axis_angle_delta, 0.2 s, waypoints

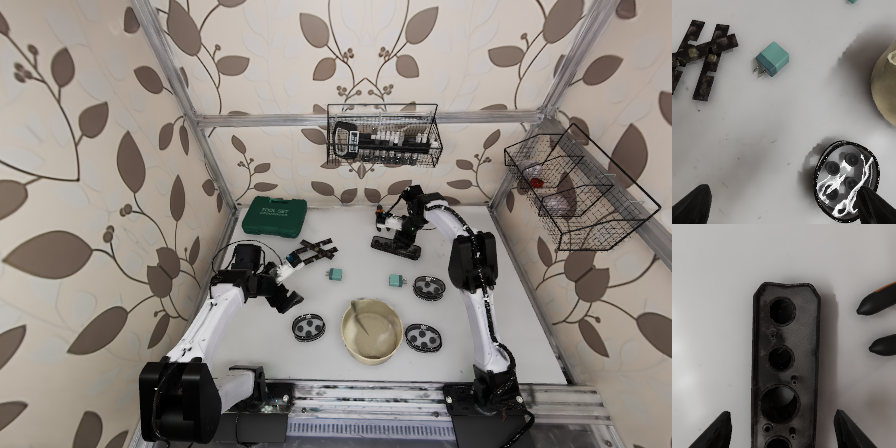R 504 -136 57, 13 33 -93, 95 -31 2, 62. L 261 218 148, 38 -48 -79, -79 -62 0, 93. Camera -145 48 887, 66 4 -75, 1 -100 -4

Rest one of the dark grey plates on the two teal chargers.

right position: 0.2 -0.3 -0.1; rotation: 0.21 0.42 0.88 0.8; gripper: 6.3
left position: 0.0 0.0 0.0; rotation: 0.42 0.86 0.30 0.5
